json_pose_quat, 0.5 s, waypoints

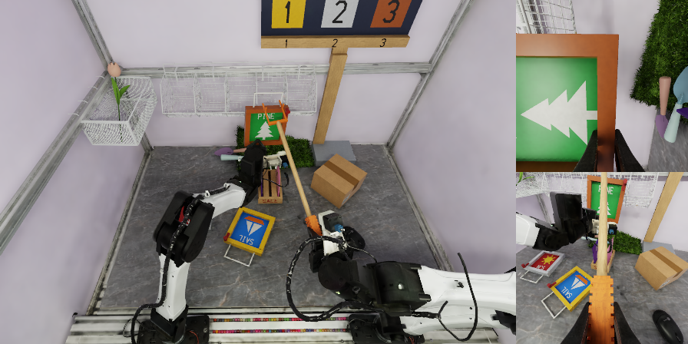R 176 -82 285, 91 27 -30, 29 -96 0, 21. L 549 58 223, 99 -10 -12, -11 8 -99, 16. Camera -117 64 877, 63 -1 -77, -1 -100 0
{"right": {"position": [0.176, -0.082, 0.285], "rotation": [0.085, -0.799, -0.118, -0.584], "gripper": 0.021}, "left": {"position": [0.549, 0.058, 0.223], "rotation": [0.461, -0.483, 0.570, -0.478], "gripper": 0.016}}

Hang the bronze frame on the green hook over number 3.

{"right": {"position": [0.176, -0.083, 0.283], "rotation": [0.084, -0.800, -0.123, -0.581], "gripper": 0.000}, "left": {"position": [0.550, 0.045, 0.261], "rotation": [0.469, -0.466, 0.533, -0.528], "gripper": 0.000}}
